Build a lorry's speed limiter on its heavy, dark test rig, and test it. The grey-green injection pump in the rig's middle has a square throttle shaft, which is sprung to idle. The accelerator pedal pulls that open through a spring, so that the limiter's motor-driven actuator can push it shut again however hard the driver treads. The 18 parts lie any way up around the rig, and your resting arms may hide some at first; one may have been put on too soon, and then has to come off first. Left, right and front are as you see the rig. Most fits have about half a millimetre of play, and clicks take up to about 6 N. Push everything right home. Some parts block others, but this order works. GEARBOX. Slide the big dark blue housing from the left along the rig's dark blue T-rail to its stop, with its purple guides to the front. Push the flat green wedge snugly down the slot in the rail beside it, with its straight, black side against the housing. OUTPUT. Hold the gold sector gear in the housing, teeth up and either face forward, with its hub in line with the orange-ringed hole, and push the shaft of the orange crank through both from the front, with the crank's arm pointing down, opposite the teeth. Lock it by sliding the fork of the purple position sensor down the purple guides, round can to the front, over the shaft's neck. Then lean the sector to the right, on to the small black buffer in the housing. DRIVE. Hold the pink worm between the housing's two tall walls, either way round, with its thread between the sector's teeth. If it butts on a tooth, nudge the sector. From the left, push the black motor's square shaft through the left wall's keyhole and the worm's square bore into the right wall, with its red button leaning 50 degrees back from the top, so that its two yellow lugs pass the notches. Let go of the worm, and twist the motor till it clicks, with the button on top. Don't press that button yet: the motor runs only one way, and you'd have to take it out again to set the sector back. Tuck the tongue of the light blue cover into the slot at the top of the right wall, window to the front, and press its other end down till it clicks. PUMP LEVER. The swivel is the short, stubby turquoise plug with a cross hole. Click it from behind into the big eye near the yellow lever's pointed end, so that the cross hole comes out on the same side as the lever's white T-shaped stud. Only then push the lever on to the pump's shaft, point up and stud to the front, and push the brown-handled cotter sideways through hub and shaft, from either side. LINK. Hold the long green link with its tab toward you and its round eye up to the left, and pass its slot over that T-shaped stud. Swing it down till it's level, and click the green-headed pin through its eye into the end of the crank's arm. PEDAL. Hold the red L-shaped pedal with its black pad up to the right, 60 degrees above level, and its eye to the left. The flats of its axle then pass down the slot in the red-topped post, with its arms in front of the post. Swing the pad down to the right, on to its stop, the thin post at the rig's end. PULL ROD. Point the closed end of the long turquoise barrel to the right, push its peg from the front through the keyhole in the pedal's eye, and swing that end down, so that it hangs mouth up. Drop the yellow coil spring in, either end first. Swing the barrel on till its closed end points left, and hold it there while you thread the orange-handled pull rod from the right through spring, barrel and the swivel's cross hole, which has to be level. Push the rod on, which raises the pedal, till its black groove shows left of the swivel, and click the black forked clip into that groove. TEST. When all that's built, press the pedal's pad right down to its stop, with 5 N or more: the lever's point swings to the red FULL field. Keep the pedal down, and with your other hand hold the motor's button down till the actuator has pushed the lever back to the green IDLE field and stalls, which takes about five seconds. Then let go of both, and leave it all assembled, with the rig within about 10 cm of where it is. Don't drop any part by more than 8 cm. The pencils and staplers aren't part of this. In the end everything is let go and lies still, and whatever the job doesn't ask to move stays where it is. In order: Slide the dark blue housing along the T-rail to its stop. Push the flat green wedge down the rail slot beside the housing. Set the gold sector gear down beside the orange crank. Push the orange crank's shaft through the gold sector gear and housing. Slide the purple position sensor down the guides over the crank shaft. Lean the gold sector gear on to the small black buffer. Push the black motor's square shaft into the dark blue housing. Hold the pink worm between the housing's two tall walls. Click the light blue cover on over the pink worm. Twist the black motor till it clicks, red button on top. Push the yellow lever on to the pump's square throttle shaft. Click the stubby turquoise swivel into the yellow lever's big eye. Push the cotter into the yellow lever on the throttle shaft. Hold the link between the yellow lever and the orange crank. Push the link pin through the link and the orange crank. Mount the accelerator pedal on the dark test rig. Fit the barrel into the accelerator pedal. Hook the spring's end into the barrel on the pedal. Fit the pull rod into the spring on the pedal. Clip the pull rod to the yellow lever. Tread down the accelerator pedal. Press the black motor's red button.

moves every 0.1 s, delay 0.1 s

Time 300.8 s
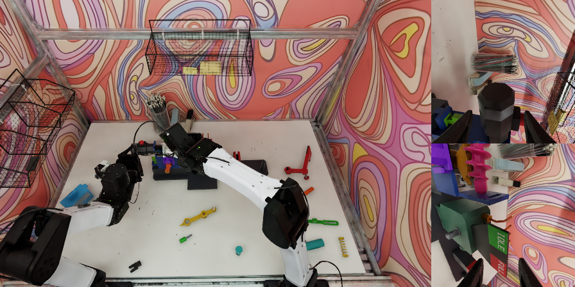C550 R481662385498561580497420561039 L427676385497516599498401516058

L499502483
L498505489
L497507494
L497507494
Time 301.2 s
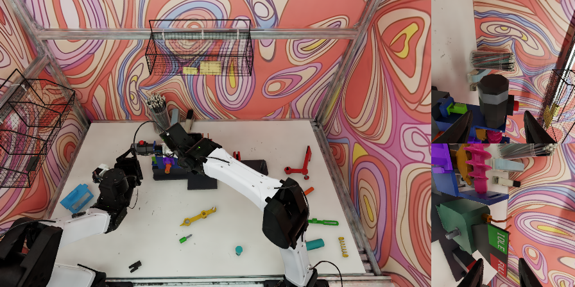C550 R481662385498561580497420561039 L427674382497514599498401514058

L498507494
L498507495
L498504496
L499501498
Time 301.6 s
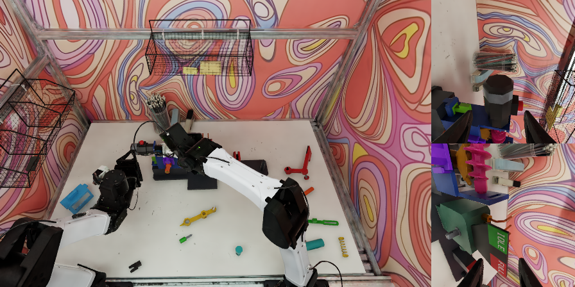C550 R481662385498561580497420561039 L427676381496516599498401516058

hold
hold
hold
hold
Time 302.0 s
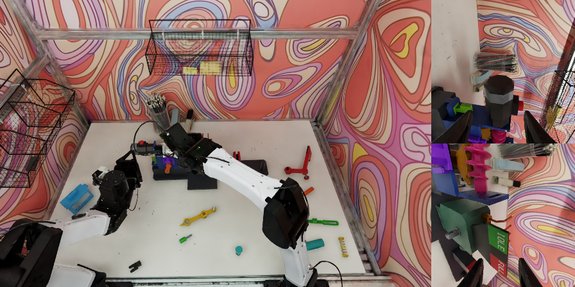C550 R481662385498561580497420561039 L427676380495516599498401516058

R515500502497505506500 L482518492488496513506
R530499503495509512500 L463536484476492525506
R552497502492514518500 L445545470466490535500
R567494497491518522500 L433550459460488541500
R571491490492520524500 L431546450456491542500
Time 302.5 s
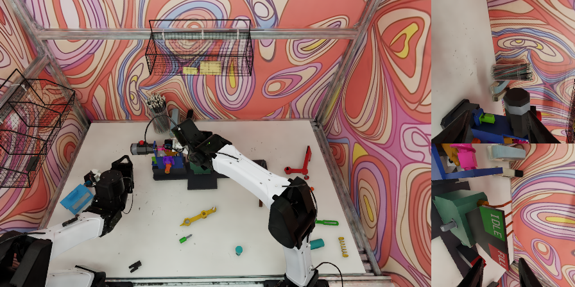C550 R489663388500564577508423564039 L420681377487528595513405529063

R569494484492521525500 L433543445453493541500
R564501478492520525500 L435536447450496539500
R562507475491520525500 L438527453448498537500
R558511470491521525500 L441515461448500532500
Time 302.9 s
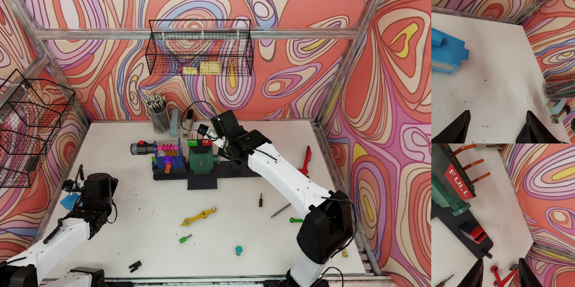C550 R517659385502569572544435561039 L397692361460555573542441568063

R555511467492521525500 L444509465448501528500
R550514463493522526500 L453504474458501520500
R547516461493522526500 L462499482468500514500
R542519459493522526500 L477498488480500508500
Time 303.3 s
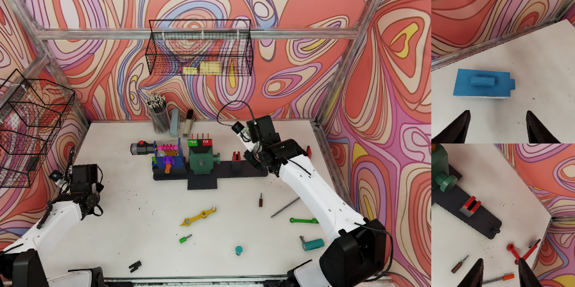C550 R538660376503574568572452549039 L381692354443569546551485585063

R537521458494522526500 L487499493488500505500
R531524457494522526500 L493500494493500503500
R528525456494522526500 L494500496495498502500
R523527457495522525500 L494499497497498502500
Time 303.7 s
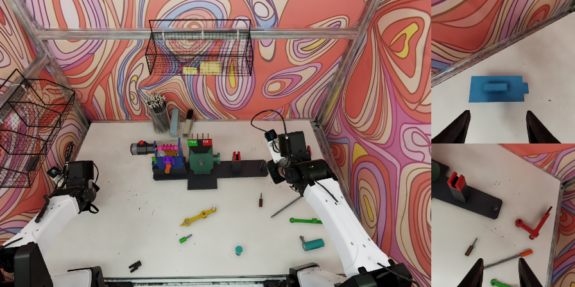C550 R552664365502576565590471532039 L378692352441571540553497584063

R520528458495522524500 L494499498498497502500
R515527463496517519500 L495498499
R512524470497514515500 L496498500
R504518482497508509500 L498498500
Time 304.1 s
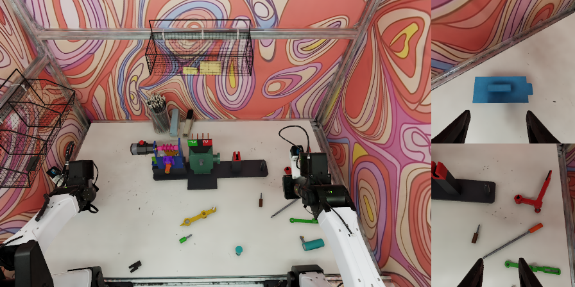C550 R562671351501577563600494506039 L377692351440571537552500585063

R499514490497503506500
R496510496497500504500
R496510497497500502500
R497510497497499502500
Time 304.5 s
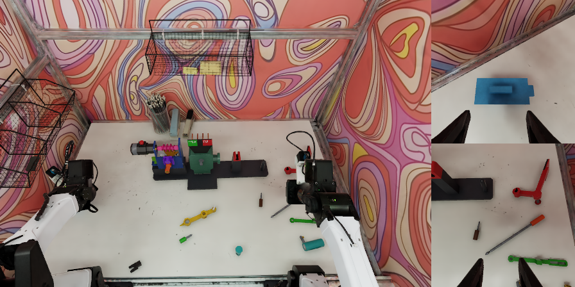C550 R564672348500578563600499500039 L376692351439570536552501585063

R497510497
R498509497
R499506498
R499503499
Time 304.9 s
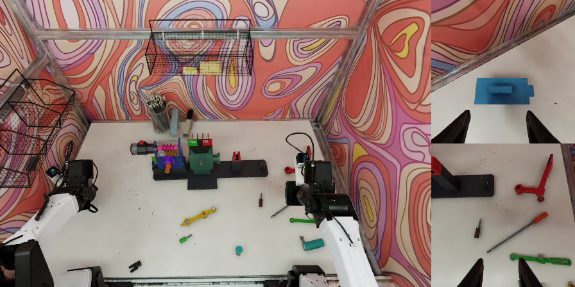C550 R563674347499579561600501501039 L376692351439570536552501586063

R500501500
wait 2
L497502505501501500500
L494504510502501500500
L491508512
L490511513503502500500
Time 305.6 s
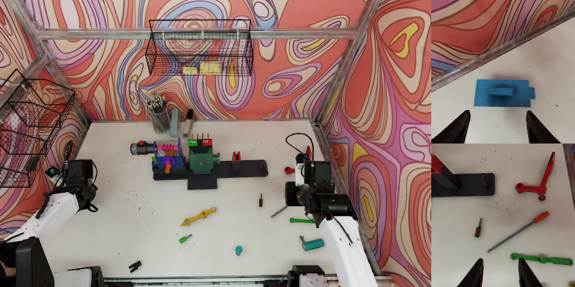C550 R563675347498579561600501501039 L375693352438570535550501586063

L492512512502503499500
L494513509501503499500
L497514506500503499500
L498514504499503499500
